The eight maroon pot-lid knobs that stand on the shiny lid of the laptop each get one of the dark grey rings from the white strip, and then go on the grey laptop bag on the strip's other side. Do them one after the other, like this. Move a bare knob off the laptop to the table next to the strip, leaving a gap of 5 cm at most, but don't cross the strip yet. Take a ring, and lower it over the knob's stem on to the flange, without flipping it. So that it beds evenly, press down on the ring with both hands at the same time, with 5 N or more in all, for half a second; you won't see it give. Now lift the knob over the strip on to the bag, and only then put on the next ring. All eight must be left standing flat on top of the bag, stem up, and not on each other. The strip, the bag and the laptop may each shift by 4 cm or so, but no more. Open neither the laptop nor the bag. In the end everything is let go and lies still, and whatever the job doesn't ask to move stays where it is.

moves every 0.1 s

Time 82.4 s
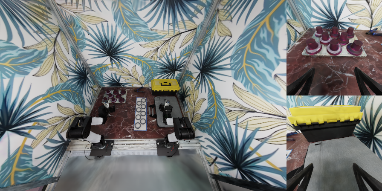C552 R568698375519536591598501479093 L409702374499543590600497503093

R492503492492497500500 L502501500493500500500
R483507484484494499500 L504502501485499500500
R474502475482493499500 L507499506482499501500
R469499470481494499500 L510495510482499501500
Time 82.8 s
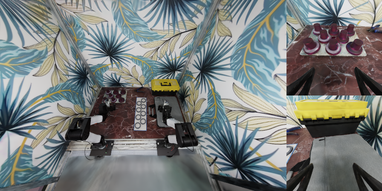C552 R562697371513545588599499485093 L411701377500552586600498502093

R476504470482497499500 L508503505483498501500
R478507468482499498500 L508506504483498501493
R479507467483500498500 L509506506483498501493
R477503469486500498500 L511503510484498501500
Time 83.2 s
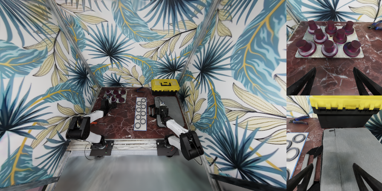C552 R551697362507557582600497494093 L414700381500562578600498501087

R477499471488500498500 L512500513485498501500
R477498471488500498500 L513500513485498502500
R478497473489500499500 L512501511486498502500
R478500473488500498500 L512502511486498502493
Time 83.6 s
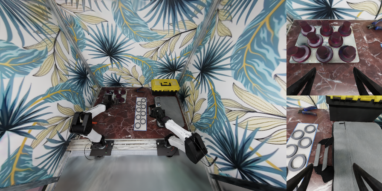C552 R540696354501566575600496502093 L420697388500570571600499501086

R478503472487500497500 L512504511485498502493
R478506473487500496500 L511504512486498502500
R477506473487500497500 L511506510486498502500
R476504473488500497500 L510507508485498502500
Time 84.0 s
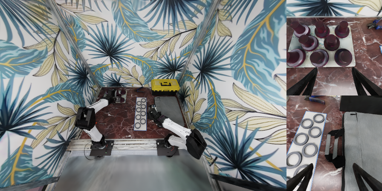C552 R529698345498576565599495509093 L425697394500578563600499500081

R477501475489500498500 L510508507486499502500
R476501475489499499500 L510508505485499501493
R476503474488498499500 L509508502485499501493
R476504474488497499500 L509508501485500501500
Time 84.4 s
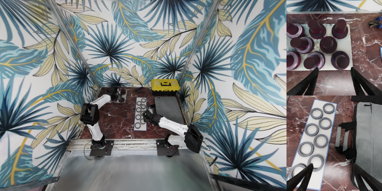C552 R519698338494583556599496516093 L428698399500584554600500500075

R484503480490499500500 L507508497488500500500
R487503483490499500500 L506508495488501500500
R488502484490498499500 L507507495487501500500
R485501485490496499500 L508505498488501500500
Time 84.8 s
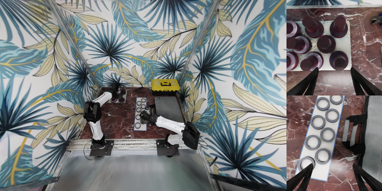C552 R514699333493588548598498519093 L430699401500588547600500500075

R487501486491496499500 L508505497489501500500
R493500489494498499500 L505506492491501501500
R496500492495498499500 L503504494492500501500
R498499495495498499500 L502502497493500501500
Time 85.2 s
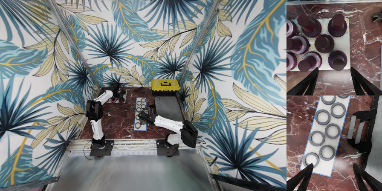C552 R511700330491590542597499523093 L431699402500591542600500499075

R498497498496498499500 L502499502495500500500
R498497499496498499500 L502499502495499500500
R498497499496497498500 L501499501495499500500
R499498499496497498500 L500500501495499501500
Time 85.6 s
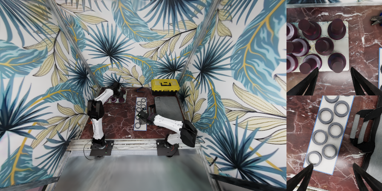C552 R509699330489592539597501525093 L431697404500591541600500499075

R501498499497498498500 L500502498495499500500
R503499499498498498500 L500504496495499500500
R504499500 L499504494495500500500
R504499500 L499504495496500500500
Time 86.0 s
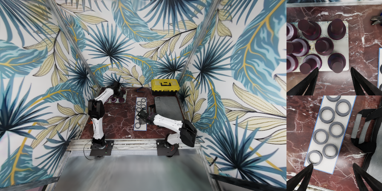C552 R508699330489592537596501526093 L431697404500592539600500499075

R503498500 L500503496497500500500
R502498500 L500502497
R501498501 L500502498
L499502499
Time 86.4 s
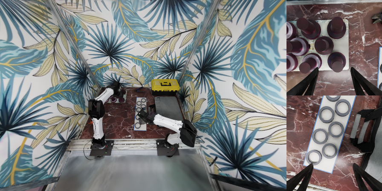C552 R509699330489592537596500527093 L431698404500593538600500499075

hold
hold
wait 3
L506498498503499501500
L511497496505499501500
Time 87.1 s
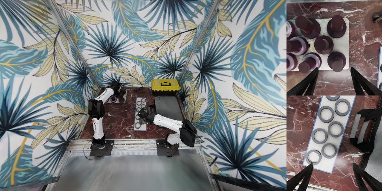C552 R509699330490593536596500527093 L432699403500593537600500499075

L509513496503499502500
L506523496501500502500
L500523500
L497526501502498502500
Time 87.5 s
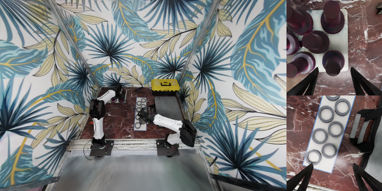C552 R509699330490593536596500527093 L435706401500593536600500498075

L496523500502498502500
L496519501502498502500
L497515501502499502489
L497515500502499502489
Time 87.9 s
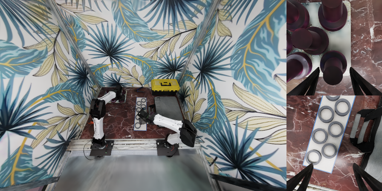C552 R509699330490593536596500527093 L435711401500593536600500498067

L496514498501499502468
L496513496500499502473
L496510496500499502460
L497513493498500502460
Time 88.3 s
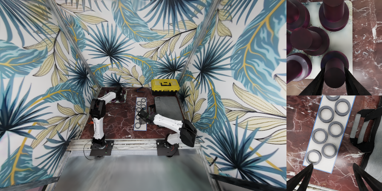C552 R509699330490593536596500527093 L434712401499593537600501499044

L497497495499499501460
L498482496501499501460
L498473498502499501490
L503471487
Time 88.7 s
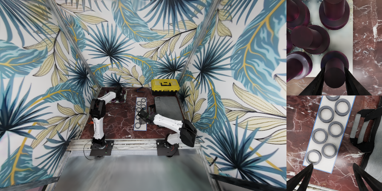C552 R509699330490593536596500527093 L434711400499593536600501499044

L508470476502499501490
L515472469504499500490
L519475467506499500490
L518481467506498500490
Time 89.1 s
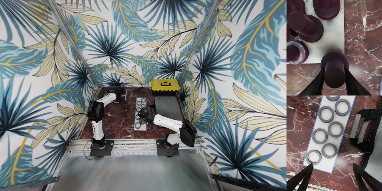C552 R509699330490593536596500527093 L440707390500594535600501498044

L517484469506497500490
L516485470506496500490
L516484470507496500490
L516484469507496500490
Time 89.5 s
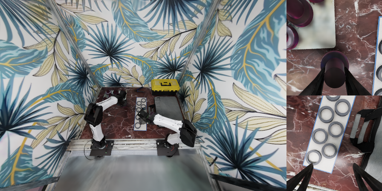C552 R509699330490593536596500527093 L447707378500594534600501498044

L515485469507496500490
L514486469507496500490
L513488468506496500490
L512489467505496501490
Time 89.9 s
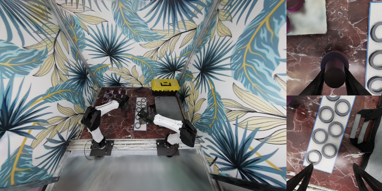C552 R509699330490593536596500527093 L453706367500594535600501497044

L512490466504496501490
L511490465504496501490
L510491464504496501490
L509491465504495501490
